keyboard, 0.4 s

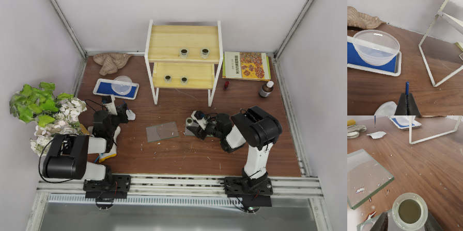R 68 927 429, -81 38 46, 50 3 86, 45. L -253 859 496, 28 31 91, 93 -33 -18, 2. Camera 949, -2 89 46, 100 2 0

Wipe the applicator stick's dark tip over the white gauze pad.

R> a7 r48 s1 q1 L> x2
